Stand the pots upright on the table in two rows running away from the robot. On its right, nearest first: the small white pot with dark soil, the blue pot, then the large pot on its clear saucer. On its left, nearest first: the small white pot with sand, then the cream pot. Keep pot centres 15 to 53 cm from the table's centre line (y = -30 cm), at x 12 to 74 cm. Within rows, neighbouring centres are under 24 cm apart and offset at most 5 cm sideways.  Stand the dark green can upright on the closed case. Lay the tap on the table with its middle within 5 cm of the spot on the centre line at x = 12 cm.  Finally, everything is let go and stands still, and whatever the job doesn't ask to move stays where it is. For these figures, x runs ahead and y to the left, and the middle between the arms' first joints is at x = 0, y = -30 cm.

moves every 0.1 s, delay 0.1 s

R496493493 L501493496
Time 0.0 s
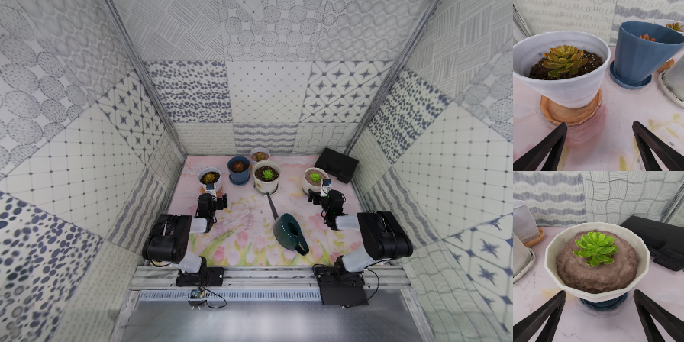C552 R585700376497540592600499504090 L444705369504549587600493499090

R493486487 L502487492499500501500
R487474477498498500500 L503477488496499502500
R482467471497496499500 L504472485493499502500
R480469466493495499500 L503471486488498503487
R480478463488494498500 L501473488484497504487
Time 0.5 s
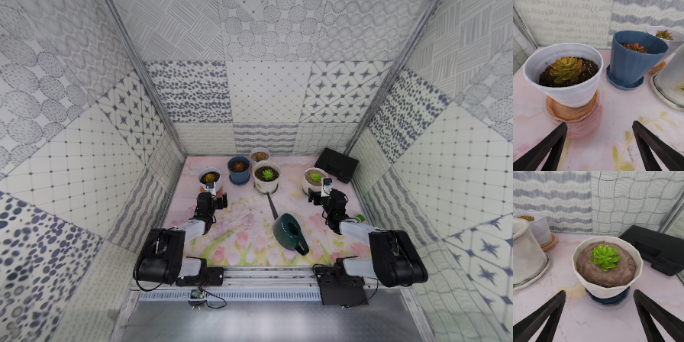C552 R580688370493537593600498508090 L446697366504550587600494499087

R479483462484493497500 L502475491479496506470
R478481462483491496500 L502477492476495507477
R474479458483490495488 L501481501475495507469
R471481452481488495488 L499485509475495508481
R469487440479486494483 L497499517478495507490
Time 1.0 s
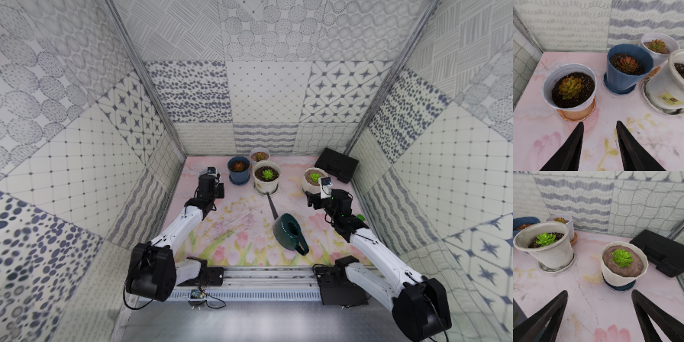C552 R569674357481545587597498522082 L449679370499563578600500501042

R472492431478486493489 L498506520482496506500
R476502421479487492486 L497509515488497504500
R481509417479488492491 L497506514492498502500
R489516422482492492494 L497501507496498501500
R497518431485496493500 L498497504
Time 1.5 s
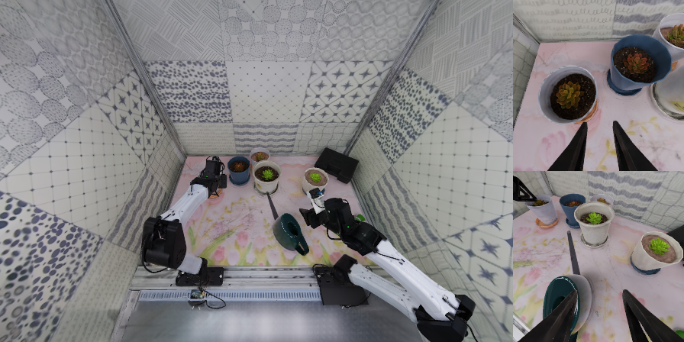C552 R552668329462562569587499549060 L449681379494575565600505503037

R504517445490502494500 L498497501
R508515456494507495500 L498496501
R511511468498510497500 L498496502
R512508476501512499500 L498496502
R513506486502513499500 L498498502
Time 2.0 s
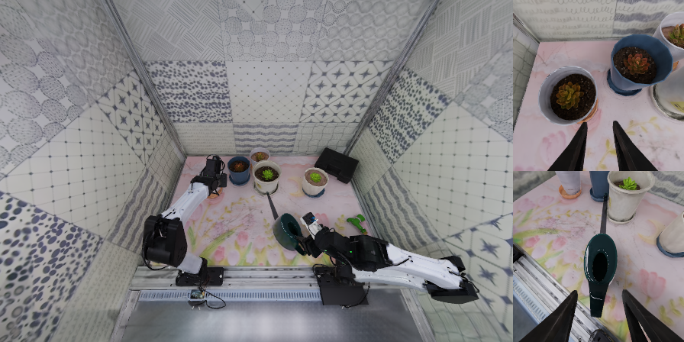C552 R547674305458572555580501560059 L449680379494576565600505504037

R512505492503513499500
R511503497503512499500
R510501498503510500500
R509499502503508500500
R509497504504506500500
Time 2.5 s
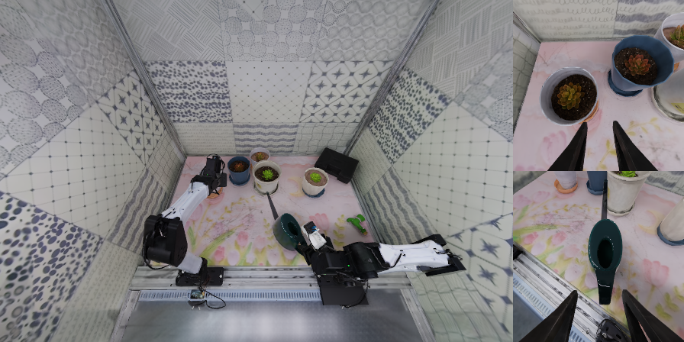C552 R548677299462573557584502554059 L449680379493576564600506504037

R508496506504505499500
R507496505504504499500
R506496505504503499500
R506496505504502498500
R505496504503502499500
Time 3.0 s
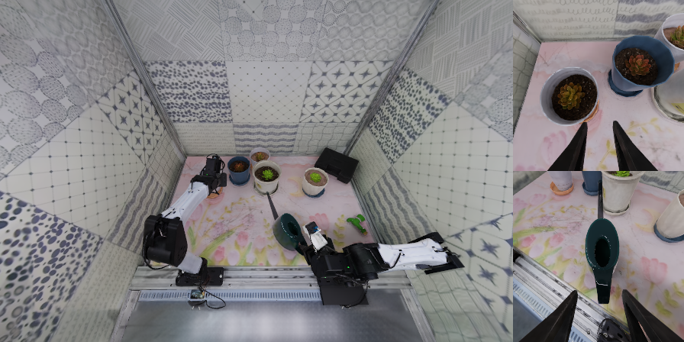C552 R549677299464572559586502551059 L449680379493576564600506505037

R503497503
R501497502
R499498501
hold
hold
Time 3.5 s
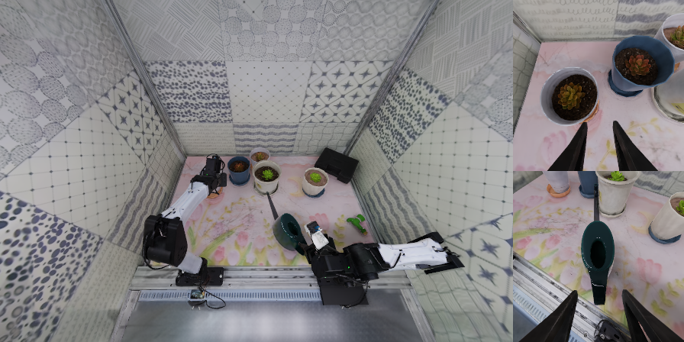C552 R550676300465571561587499550059 L449680379493576564600506505037

hold
R497506503
R495512507
R494525507500501500500
R494538505
R494539501
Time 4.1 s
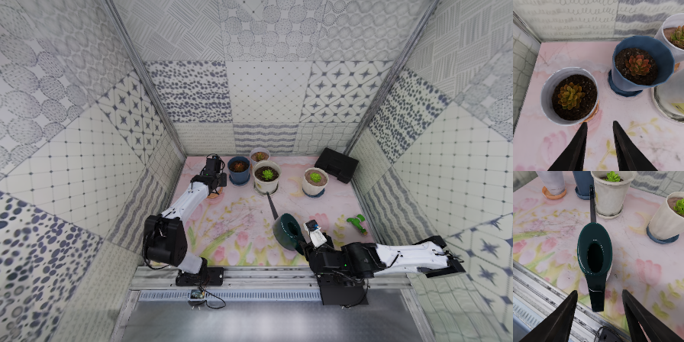C552 R550680302468570564588498547059 L449680379493576565600506505037

R493533499498498502500
R492523498498498503500
R493518497497498503500
R495513497497498502489
R497510497497498502489
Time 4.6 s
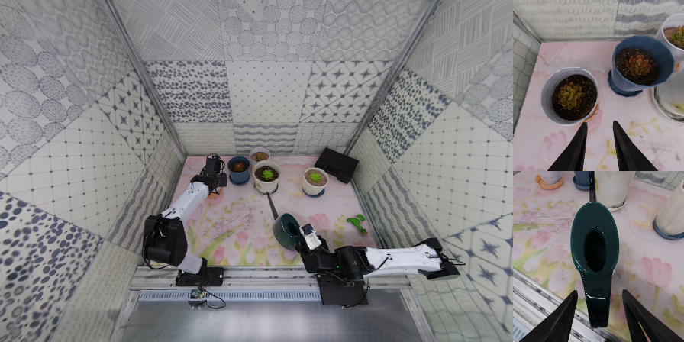C552 R549689303468570564588498547056 L449680379493576565600506505037

R498508497498498501494
R499508497
R500509497
R500509497
R500507497498499500490
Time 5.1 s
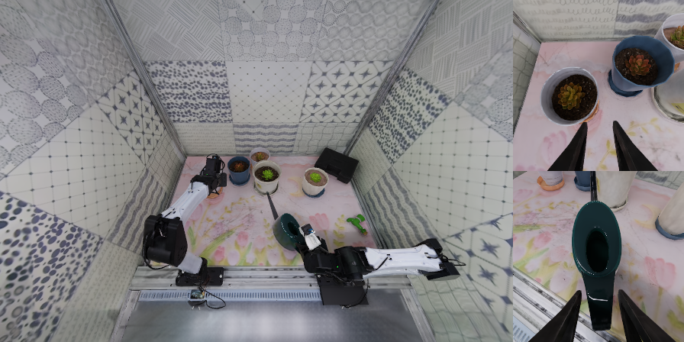C552 R548690303467570563588499547048 L449680379493576565600506505037

R499504498498499500490
R499502499499499500494
hold
hold
hold
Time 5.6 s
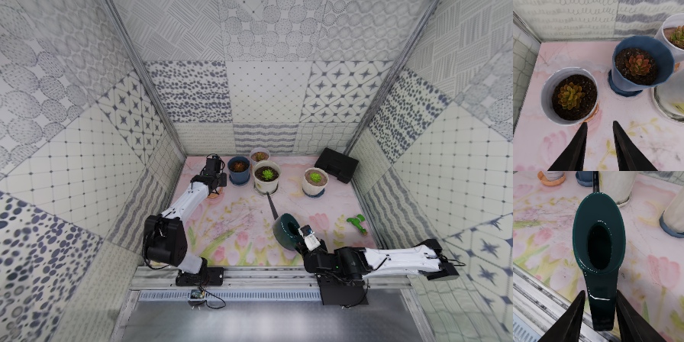C552 R548692302466571561587500549038 L449680379493576565600506505037

R500500501500501500462
R500500501500501500462
R500500500500501500473
R500500500500500500473
R500500500500500500473
R500493500
R500486500
R500476500
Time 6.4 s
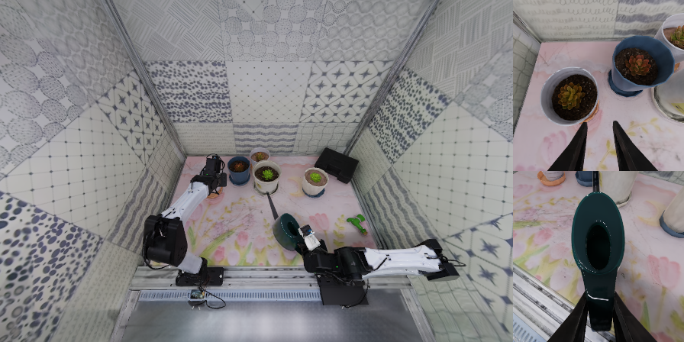C552 R548692302466571561587500549028 L449680379493576565600506505037

R500467501
R499466502
R498469503502501503490
R500479503502502502490
R500485503502502502490
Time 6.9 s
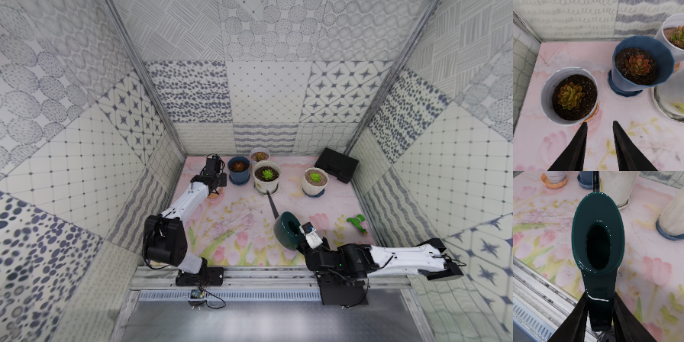C552 R548685302467573560587499550028 L449680379493576565600506505037

R499487503502501502490
R497486503503502504490
R496486503503501505490
R495485503503502505490
R496487504503502504490
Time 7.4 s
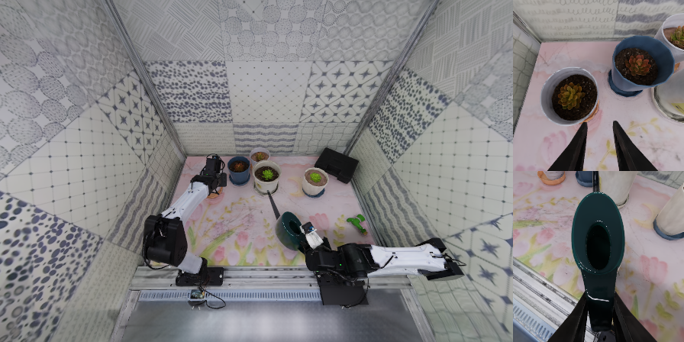C552 R549684302468574560587498549028 L449680379493576565600506505037

R497489504503501504490
R499494503502501502490
R500498502
R500498502
R499499501
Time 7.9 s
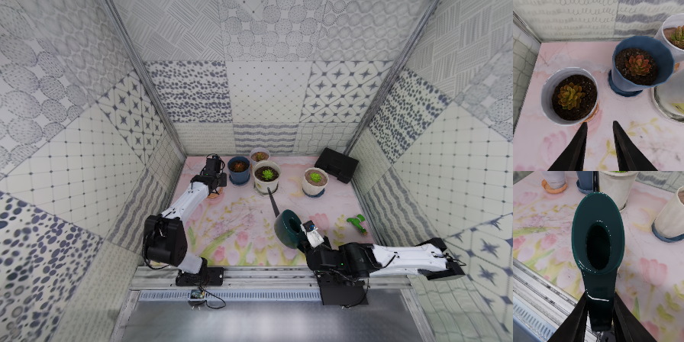C552 R548682302467572561588499548028 L449680379493576565600506505037

hold
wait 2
R505493505
R511486510
R522472518500503500490
R529462522499503499490
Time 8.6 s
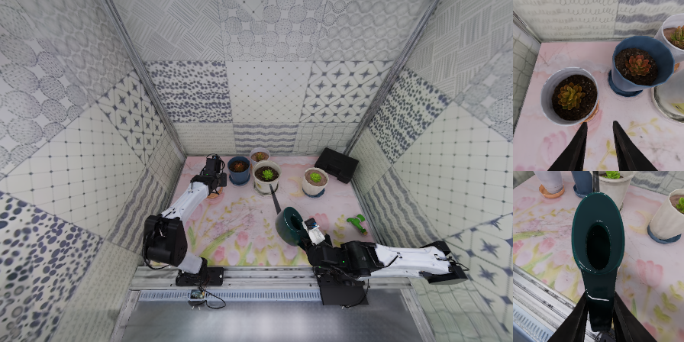C552 R550678306468570564589500545028 L449680379493576565600506505037

R535454526498507497490
R536451527497510495490
R534454530495513494490
R530457533493515495490
R530471542492518496490
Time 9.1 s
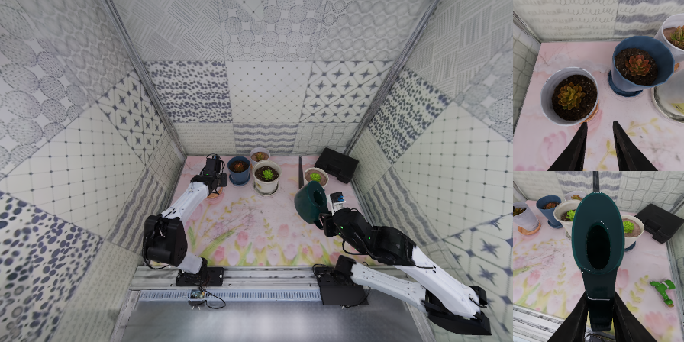C552 R568654321486566574599502517028 L449680379493576565600506505037

R529481549493520498490
R529492557494522501490
R526495565497523503490
R524495572501524505490
R524493577504525506490
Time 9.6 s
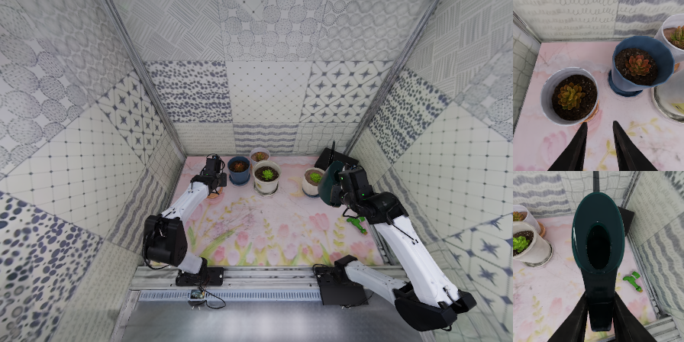C552 R585648344521573565597493477028 L449680379493576565600506505037

R527491578506527505490
R530490579507528505490
R532494579507527504490
R533499577506525503490
R531504569504522503490
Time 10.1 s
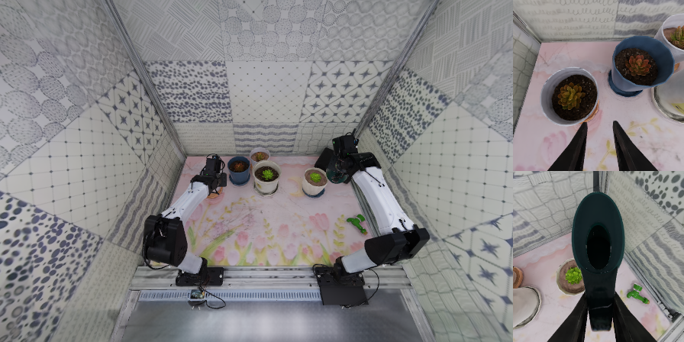C552 R598647376541572555583495444028 L449680379493576565600506505037

R528508561503518503490
R523513548500514502490
R520517539499510502490
R519528537497506502490
R519537538497503502490
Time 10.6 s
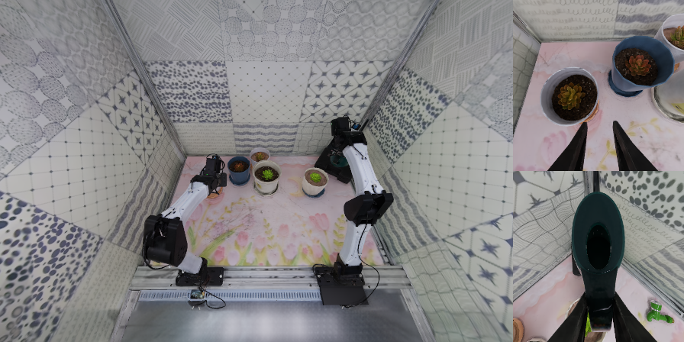C552 R608649402552570550570499428028 L449680379493576565600506505037

R514546532496501502490
R508551525497500502490
R501543517499498502490
R498535513501498502490
R497519510503498503490
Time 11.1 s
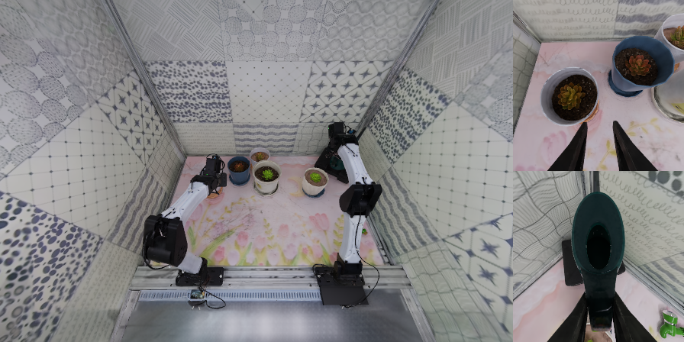C552 R614667411554572543566494425028 L449680379493576565600506505037

R496506509505498503490
R496497507506498503490
R496497505504497503490
R496496502503497503490
R496494501503497503490
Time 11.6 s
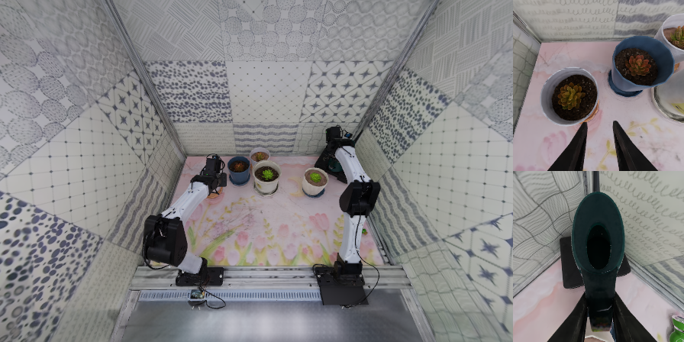C552 R614672413554572543567495425028 L449680379493576565600506505037

R496494500503498503490
R496493500502498503490
R496492500502498503490
R497492500502498502490
R498493500
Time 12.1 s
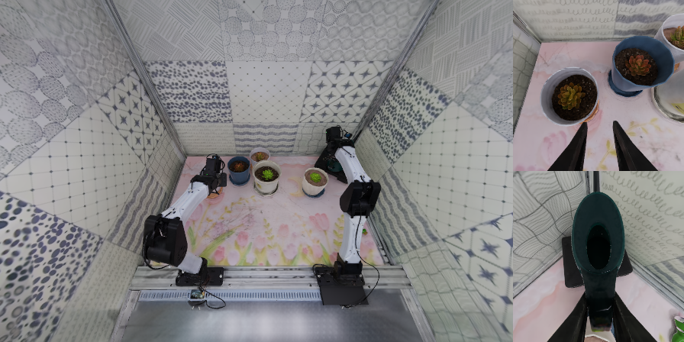C552 R613672413552572545568497426028 L449680379493576565600506505037

R500496500
hold
R501504500
R501504500
R500504500
R500504500
R500504500
R500504500
R500503500
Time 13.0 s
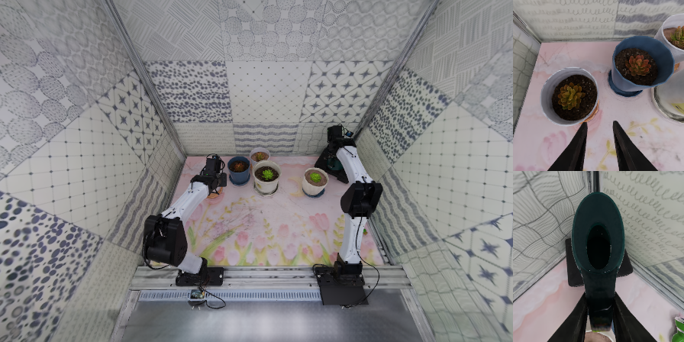C552 R613670413551572547568499427027 L449680379493576565600506505037

R500503501
R500502501
R500510501
R500517501
R500519500
R500513500
R499503500
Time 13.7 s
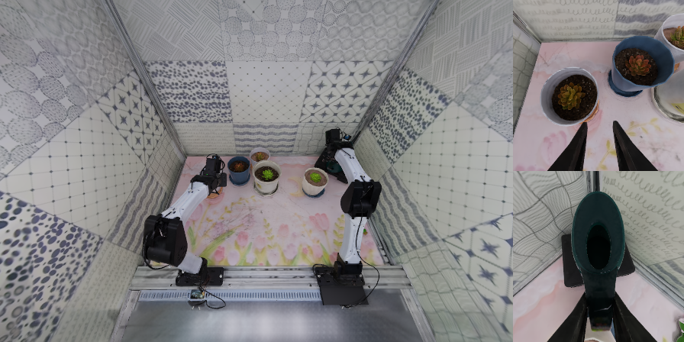C552 R613675413552572546568498427028 L449680379493576565600506505037

R499501499
R499501498
R499501498
R499501498499500500525
R499500498499500500525
R499500498499500500522
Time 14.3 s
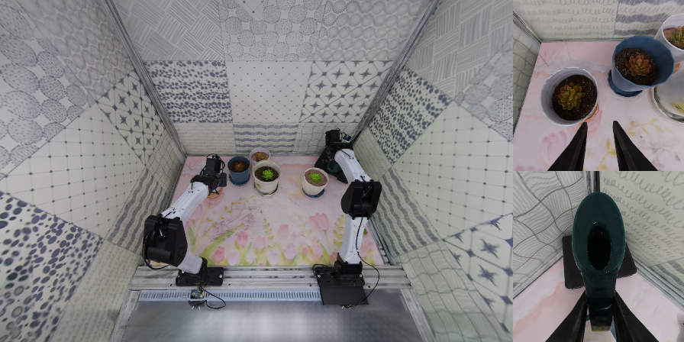C552 R613676414552571547568499426040 L449680379493576565600506505037

R499502496
R499502496
R499502496
R499503496
R500504496
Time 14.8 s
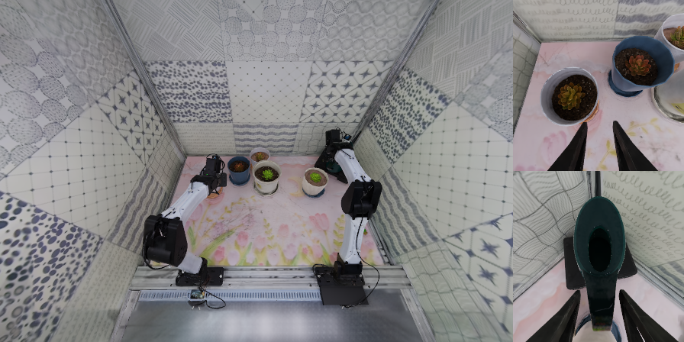C552 R613675414552571548568499426051 L449680379493576565600506505037

R500503497
R500503497
R500502498
hold
hold
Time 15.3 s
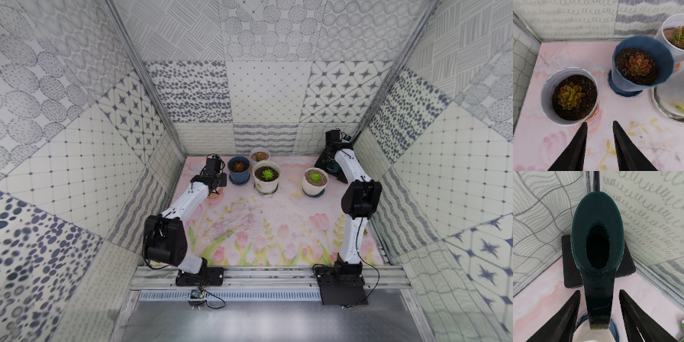C552 R613676413552572546568498427051 L449680379493576565600506505037

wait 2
R500486500 L498503514
R500473501 L496506528
R500465502 L494515543
R500470503 L494522548
R500493500496500500500 L496527537
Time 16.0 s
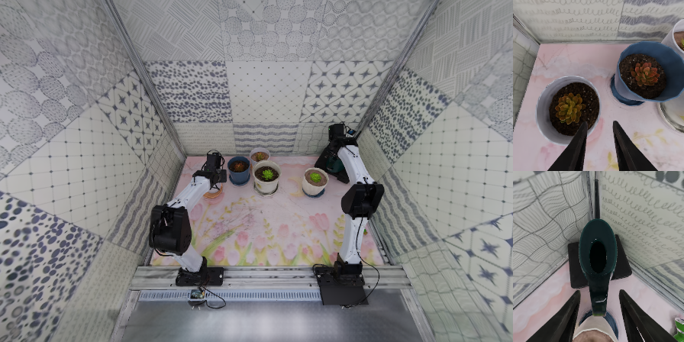C552 R613663413552569550568502426051 L447684388492577563600505507037

R500509500492499501500 L499529526
R501517493491499501500 L501521513503502500500
R502516486493499501500 L502517508503502500500
R506514465492501503500 L501513502
R510500449495502505500 L501510500
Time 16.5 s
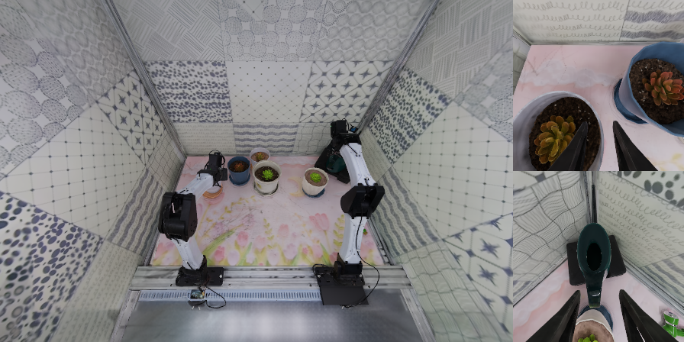C552 R613662408552572545568497426051 L446693397492576565600505506037

R515492437499505509500 L500509498499501501493
R516495432500507512500 L500508497498501501493
R514518436498508515506 L500509496498501501493
R512540442495508517506 L500509496
R508557447492508519508 L500509496498501501495
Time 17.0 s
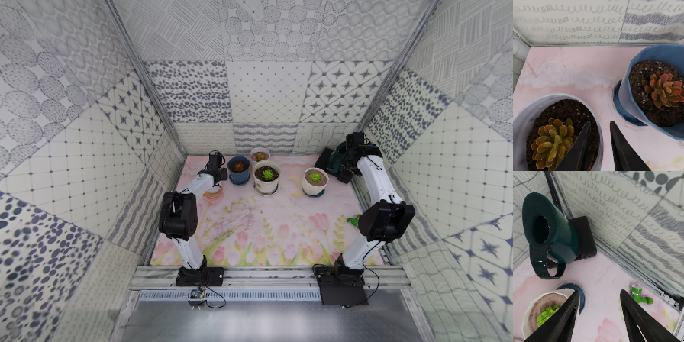C552 R621663378549580534561495421055 L446693398492575566600505506028

R507561450492508519505 L500507497
R506554450495508518505 L500503499499500500495
R506547448497508517500
R506541451500505513500 L500499500500500500494
R507538456501503510500
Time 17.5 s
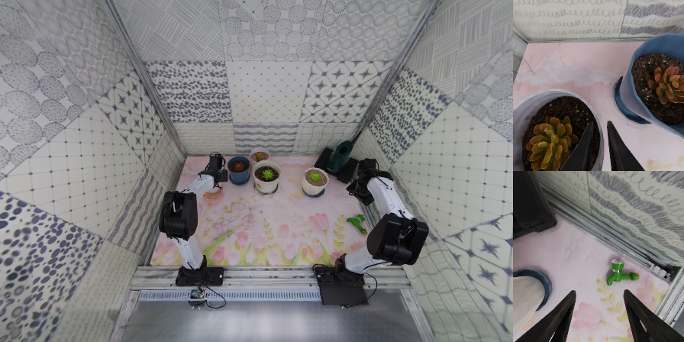C552 R627685350536592514550494414063 L446695397492576564600506505020

R506535468502499507500 L500499500500500500481
R506531478503497505500 L500499500500500500483
R505524491504496503500 L500499500500500500494
R504518498504496502500 L500499500500500500494
R502510506504496502500 L500499500500500500494
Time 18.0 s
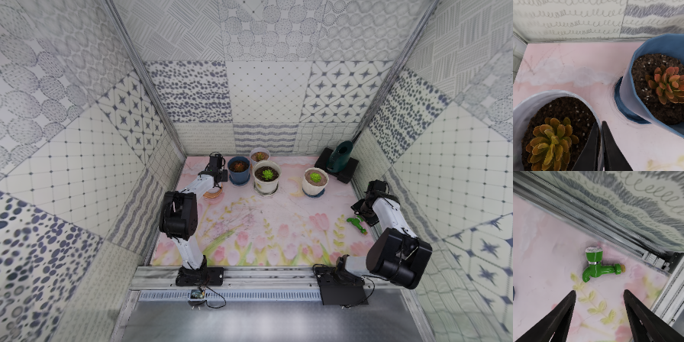C552 R630698333531594511546495411063 L446695397492576564600506505007

R501505508504496502500
R499503508503497502500 L500493500
R498503506502498502500 L500486500
R498504505501498503500 L500476500
R497505505501498503500 L500466501
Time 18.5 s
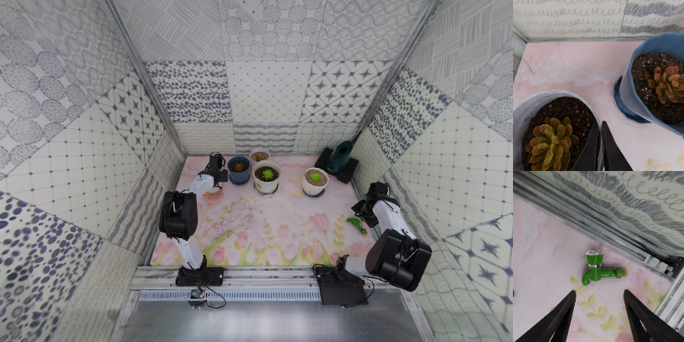C552 R631698334531594514548497412063 L446695396493577563600506505007

R498504504 L499463503
R498504503 L499460506505499500494
R499504501 L499464507507499500494
R500504500 L499467507508499500494
R500502500 L499468508509499500494
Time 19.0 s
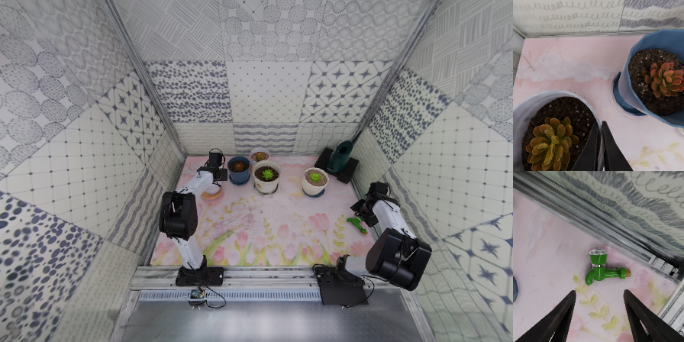C552 R631699335529594516550500413063 L446693395493581558600506504007

L499468509509499500494
L499467510510499500494
L499467510510499500494
L499468510510499500494
L498471509509499500494
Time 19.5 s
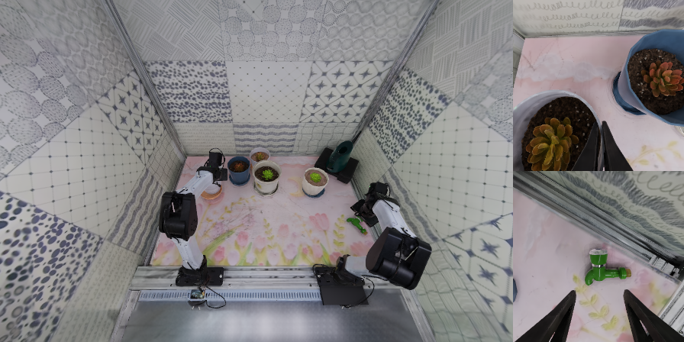C552 R631700335529594516550500413063 L446691395493580559600506503007

L498480507506499500494
L498491505503499501494
L499501503
L499505501
L500505500
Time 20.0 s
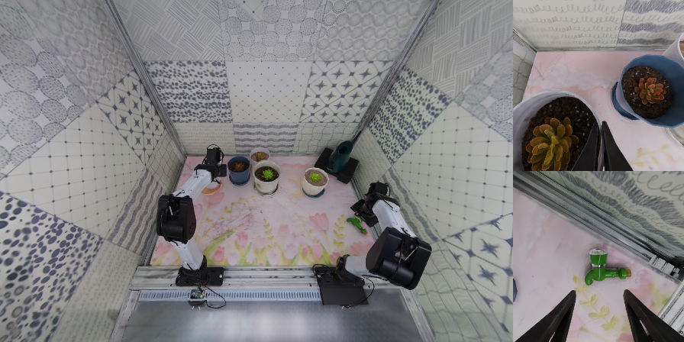C552 R631700335529594516550499413063 L446684397493576564600505505007

L500505500
L501505500
L501505500
L500505500
L500505500
L500505499
L501505499
L502504488
L503502476
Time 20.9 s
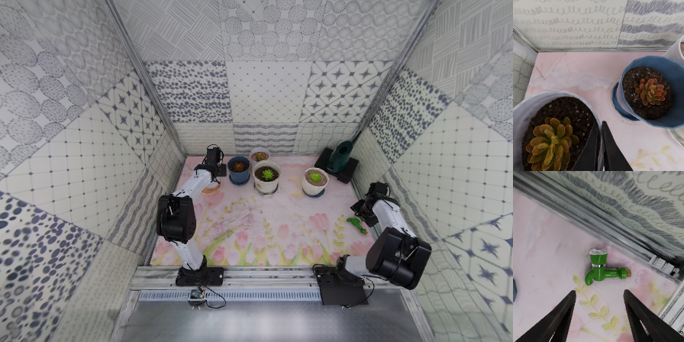C552 R631700335529594516550499413063 L446684397492576565600506505007

L513502455499503500494
L525495440500506499494
L544488437503512499494
L556487440504516498494
L564492444503520499494
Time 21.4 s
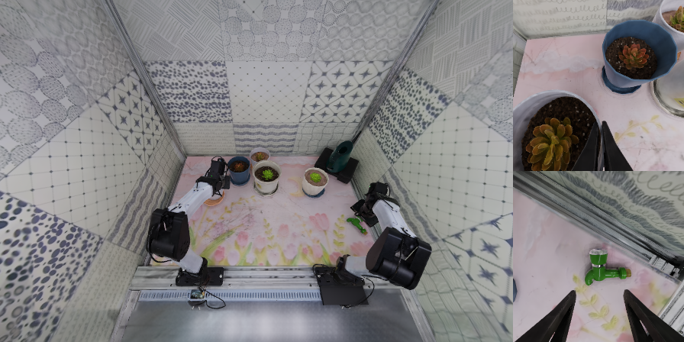C552 R631700335529594516550499413063 L455686378498578563600506496007

L566498446501521499494
L565500448500523499494
L565500448500524500494
L564499448500526500494
L565498447500528500494
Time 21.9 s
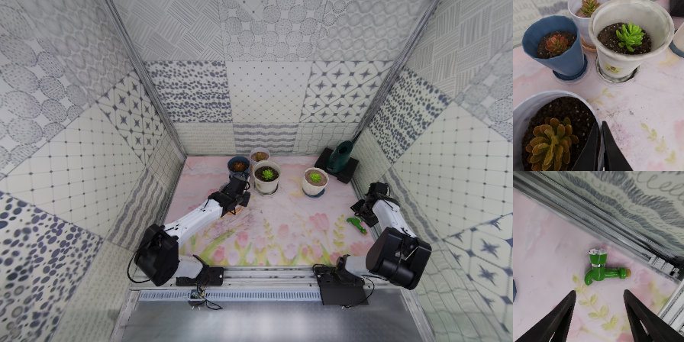C552 R631700335529595516550499413063 L486685357521576562592505462007

L565498447500529500494
L565498447500531501494
L568498448500532500494
L572497450500533500494
L576495452500532499494
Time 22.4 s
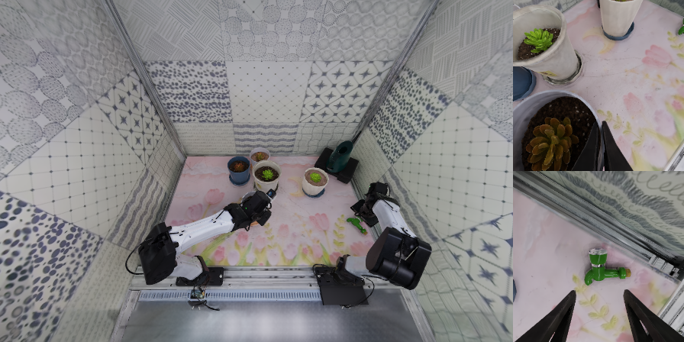C552 R631700335529595516550499413063 L513685336542577548570506429007

L578493453500531498494
L579494454500528498494
L579496455500525498494
L575500459500518498494
L571502463500511498494
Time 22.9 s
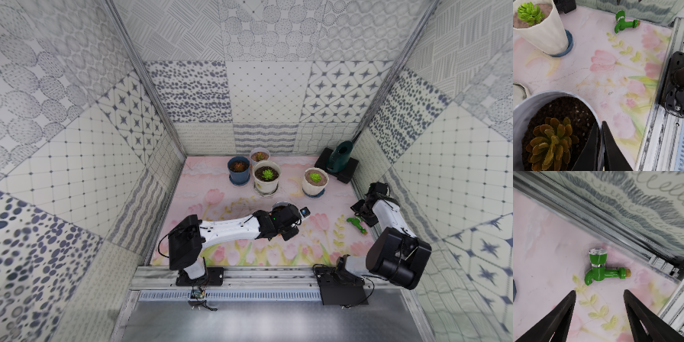C552 R631700335529595516550499413063 L545686318556577530541506409007

L562504470500506499494
L554506476
L537511485
L523516491
L509517497
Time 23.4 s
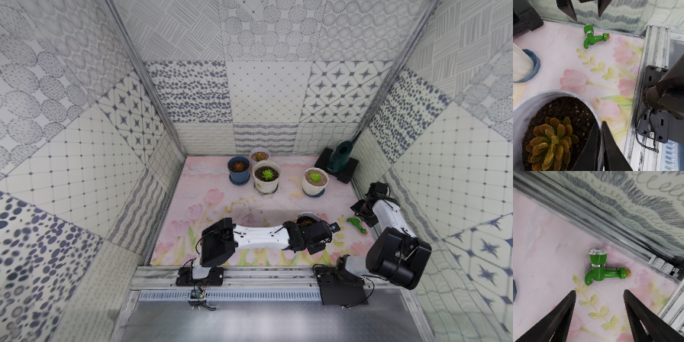C552 R631700335529594516550499413063 L569690306560576525532506405007

L505514500
L504505501
L503501500
L501501499
L500503499
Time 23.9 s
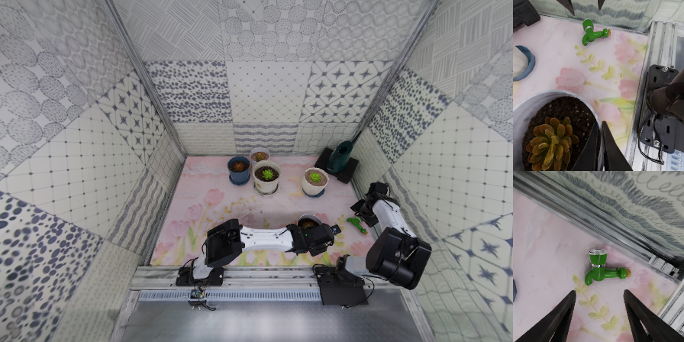C552 R631699335529594516550499413063 L571694306559576526533506406007

L499504498499500500530
L499504498499500500530
L498505497499500501521
L494510495498501504500
L492511494497501505500
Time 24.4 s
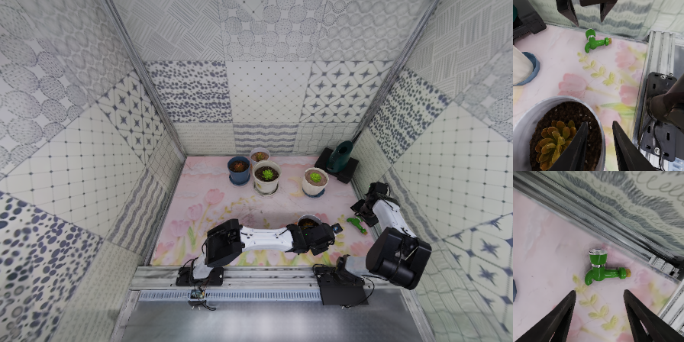C552 R631699335529594516550499413063 L573692307562573528535506406036

L492511495497501505500
L492511495497501505500
L493509496498501504500
L495507497498501503500
L498504498
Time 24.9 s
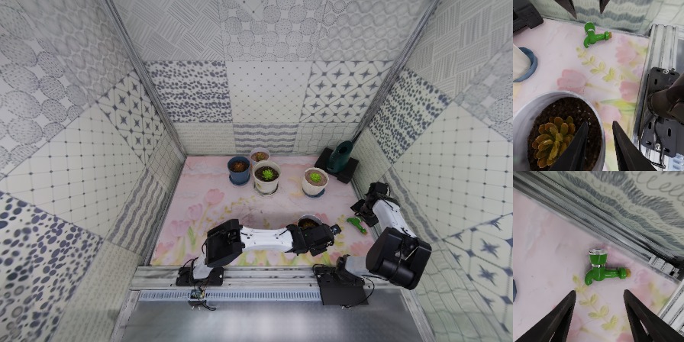C552 R631699335529594516550499413063 L571694306560575527534507406036

hold
hold
hold
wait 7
R509507506 L501485501
R518514513500498500500 L501472501
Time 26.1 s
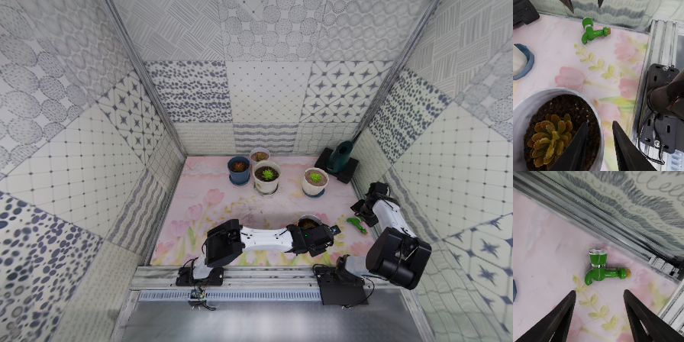C552 R631700335529595515549499413063 L570695306559577526533506406036

R522530517500496500500 L501465500
R520540519502494499500 L500464500
R512540516504494499500 L491470501
R506540511504495499500 L485471502
R503530507504496500500 L464473512500498499500
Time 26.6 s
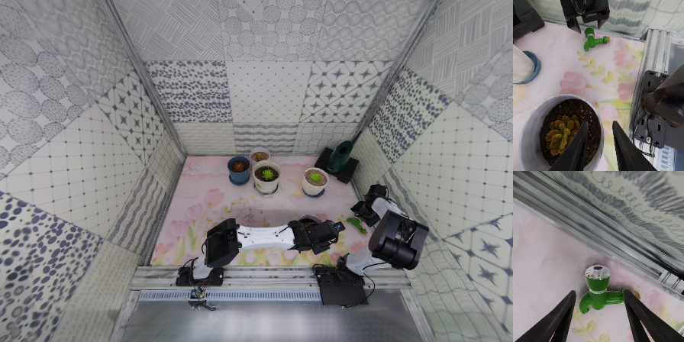C552 R637712339528595513551496414063 L571687306558577526533506406036

R502522507504497500500 L447474521501496498500
R501513505504498500500 L428480530501491498500
R499508503503498500500 L424483536502486497500
R497507500502499501495 L424485536502483496500
R496507499501499501495 L425487536502479496500
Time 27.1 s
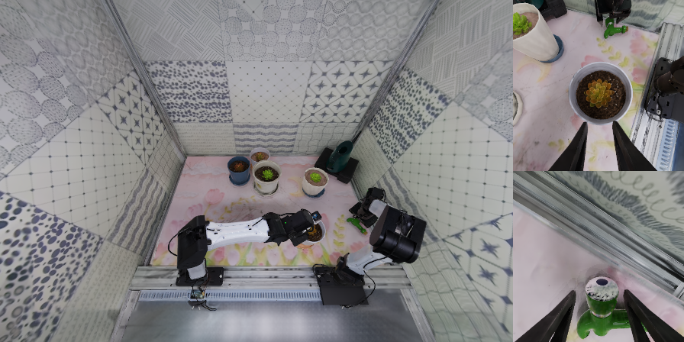C552 R639717341530594516553498415063 L546682314555578530543505410036

R496507497500499502493 L424488537502475496500
R495507497 L423489537502473497500
R496506497500499502495 L420492536502471498500
R497504499 L418495535501470499500
R499502500500499501495 L415497534500469500500
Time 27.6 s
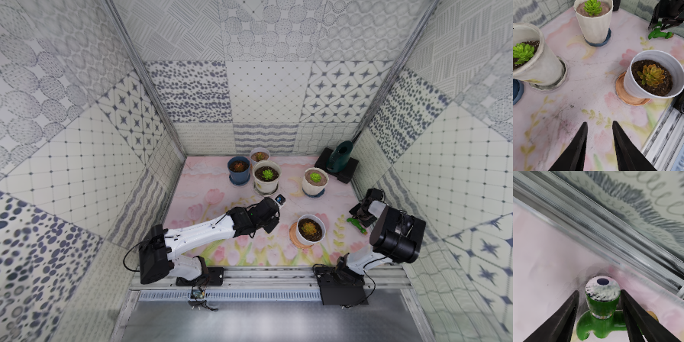C552 R638719340529594517553499415054 L516677329546575548570503428036

R500501500 L414498533499468500500
R501500500500500500495 L414499531499468501500
L414500528499469501500
R500500500500500500460 L415500527498470502500
R500500500500500500460 L415499526498472502500
